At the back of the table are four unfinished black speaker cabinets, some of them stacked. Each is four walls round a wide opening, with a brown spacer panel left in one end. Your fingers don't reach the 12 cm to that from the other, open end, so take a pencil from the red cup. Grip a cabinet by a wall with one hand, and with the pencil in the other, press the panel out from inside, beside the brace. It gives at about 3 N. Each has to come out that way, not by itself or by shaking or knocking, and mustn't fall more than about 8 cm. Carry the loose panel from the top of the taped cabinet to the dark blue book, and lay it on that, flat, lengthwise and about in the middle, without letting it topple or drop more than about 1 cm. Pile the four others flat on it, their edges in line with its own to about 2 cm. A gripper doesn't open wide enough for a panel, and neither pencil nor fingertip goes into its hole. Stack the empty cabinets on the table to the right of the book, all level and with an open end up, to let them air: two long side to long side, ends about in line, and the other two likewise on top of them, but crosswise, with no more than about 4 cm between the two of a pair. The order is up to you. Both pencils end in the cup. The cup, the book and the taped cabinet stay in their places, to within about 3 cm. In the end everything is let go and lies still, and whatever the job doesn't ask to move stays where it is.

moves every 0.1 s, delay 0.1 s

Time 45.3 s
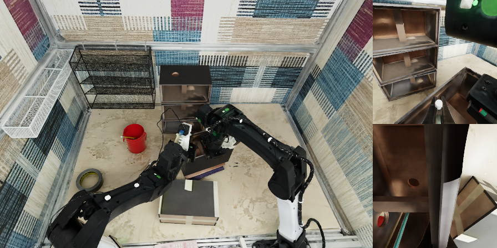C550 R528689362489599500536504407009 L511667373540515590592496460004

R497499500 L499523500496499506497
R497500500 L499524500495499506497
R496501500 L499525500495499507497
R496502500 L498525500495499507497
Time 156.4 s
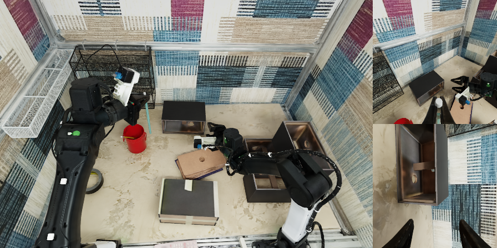C550 R526696402455526586502404530060 L475614369563523575576501435004

R473495514512495499500
R476490513512495500500
R477490513512496500500
R479494510510496500500
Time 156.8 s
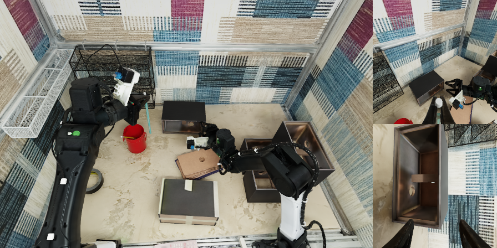C550 R521698406452520585500403523060 L475614369563523575576501435004

R482495508508497500500
R485493507507498500500
R487492507507498500500
R487493506506498500500
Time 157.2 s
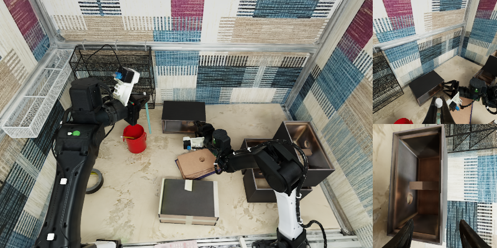C550 R517699407450517585498402519060 L475614369563523575576501435004

R487495506506498500500
R487497505505498500500
R489496504505499500500
R492495503504499500500
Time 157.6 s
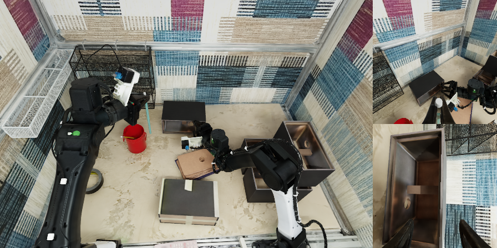C550 R515700409448516584498401517060 L475614369563523575576501435004

R494493502504500500500
R495493503504500500500
R495493503503500500500
R495493503503500501500
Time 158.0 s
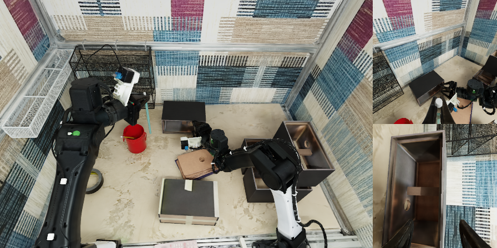C550 R514699409448514584498401515060 L475614369563523575576501435004

R496495501
R498498500
hold
hold
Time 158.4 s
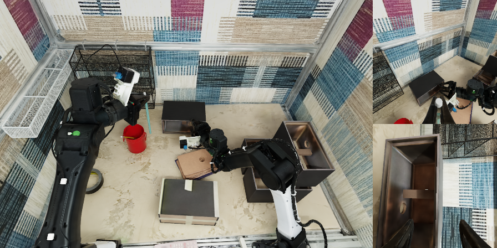C550 R513698409447513584498401514060 L475614369563523575576501435004

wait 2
R497501507501501500500
R493501513502501500500
R489502522503501499500
R487503524504501499500
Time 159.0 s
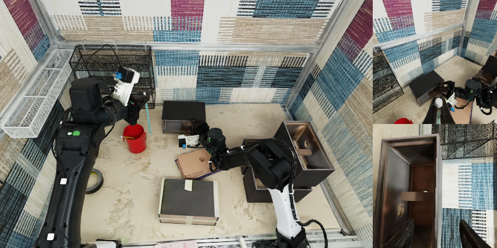C550 R509698414447509584499401510060 L475614369563523575576501435004

R491503518
R494505515
R495505514501501498500
R494504516
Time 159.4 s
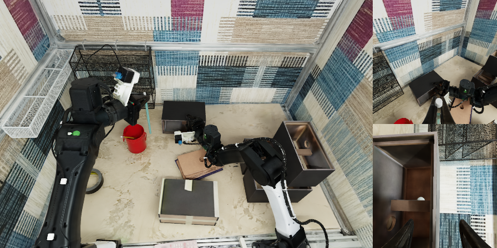C550 R506697419447506584499400507060 L475614369563523575576501435004

R496507514500502498500
R499509509498502498500
R500510507498502498500
R500509507498501498500
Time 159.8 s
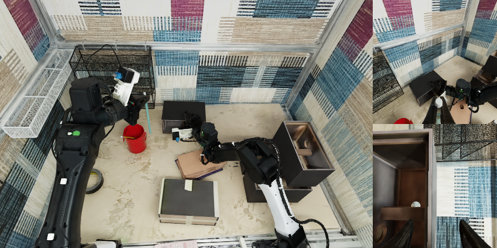C550 R504697422447504585500400504060 L475614369563523575576501435004

R499509509
R498508509499501498500
R498508509
R500509507498501498500
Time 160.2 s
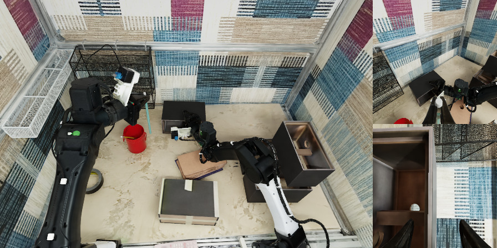C550 R503697424447502585500400503060 L475614369563523575576501435004

R502509504497501498500
R503508503497501498500
R503508502497501498500
R503507502498501498500
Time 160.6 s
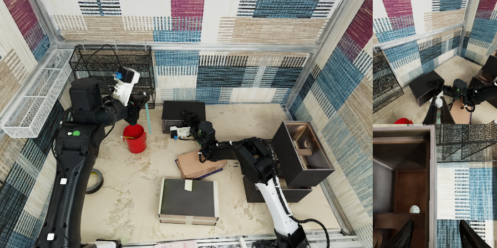C550 R502698425447503585500400503060 L475614369563523575576501435004

R503507502498501498500
R503506502
R503505502
R503503502
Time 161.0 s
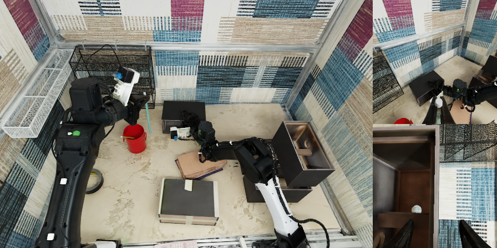C550 R502699425447505585498400504060 L475614369563523575576501435004

R501502501
hold
hold
hold
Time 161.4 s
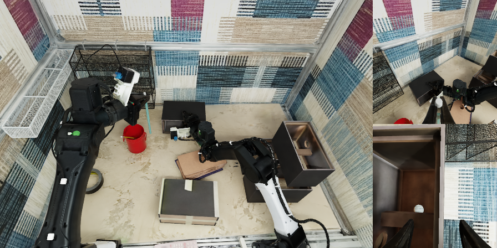C550 R502700425448505585498400505060 L475614369563523575576501435004

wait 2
R500499500500500500460
R500499500500500500460
R500499500500500500460
R500499500500500500479
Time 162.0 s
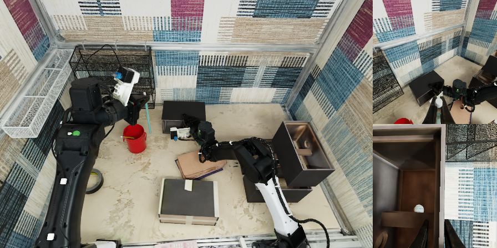C550 R502700425448505585498400504009 L475614369563523575576501435004

R500500500499500500492
R500501500499500500492
R500501500499500500492
R501496499
R502491497
R504479495497499500492
R506466492496499500492
R508448487494499499492
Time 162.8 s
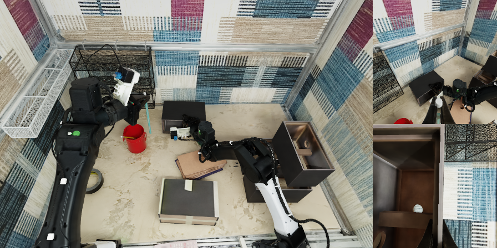C550 R503699425448508585497400508010 L475614369563523575576501435004

R510431484495498499492
R511417481496497500492
R508423486502498502492
R504429489507498504492
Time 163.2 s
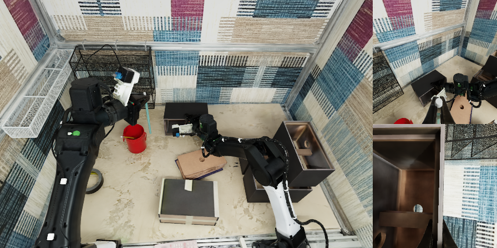C550 R506694421449525582491403524010 L475614369563523575576501435004

R505415489510497506492
R504416491511497506492
R503417491512497506492
R500419494515497506492
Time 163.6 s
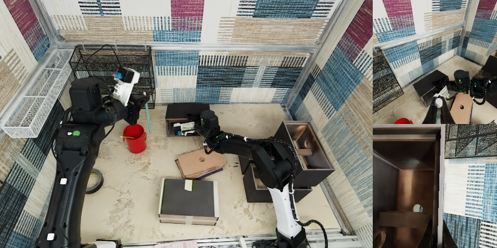C550 R508693419450531581491405530010 L475614369563523575576501435004

R499420496518497506492
R498420497518497506492
R498420497518497506492
R498421497518497506492
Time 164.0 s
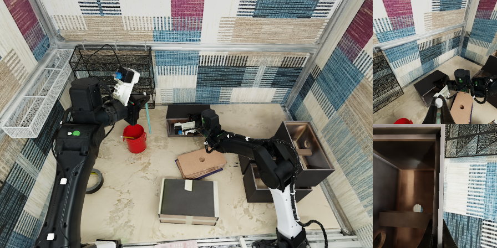C550 R508692419450532580489406531009 L475614369563523575576501435004

R498423498518498507492
R498425500518499509492
R498428502518500511492
R500422496512499511492
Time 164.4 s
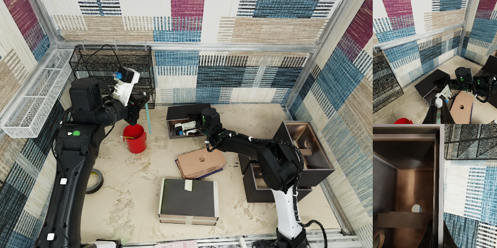C550 R509690417449535579484406531009 L475614369563523575576501435004

R499425497512499512492
R497428500513499513492
R497421499510499514492
R496422503512500515492
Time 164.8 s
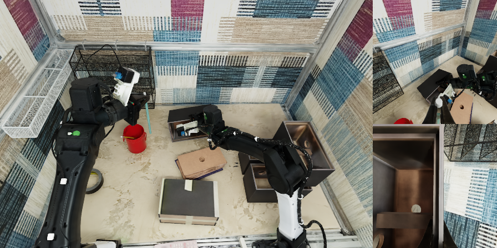C550 R510689413449542575480409537009 L475614369563523575576501435004

R495423505513500515492
R493425510516501517492
R492426514518502518492
R492426516519502518492
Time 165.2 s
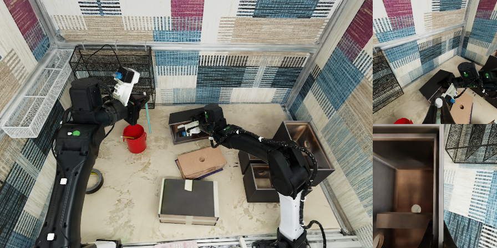C550 R511688410449547572477412541009 L475614369563523575576501435004

R491426515519502518492
R492427516519502518492
R494425506512500515492
R498427494503497512492
